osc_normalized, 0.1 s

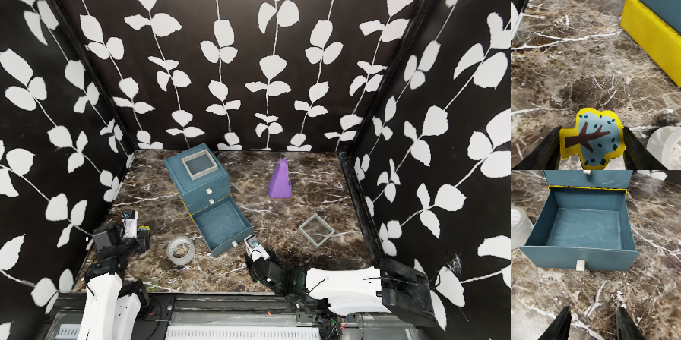R 160 -54 99, 69 48 -54, 57 -82 1, 44. L 224 355 104, 73 6 -68, 7 -100 -1, 56. Camera -124 -57 904, 64 -1 -77, 1 -100 2

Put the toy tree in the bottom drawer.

[0.000, 0.000, 0.000, 0.000, 0.000, 0.000, 0.08, 0.072, -0.194, 0.049, 0.001, -0.039, -0.051, 0.68]
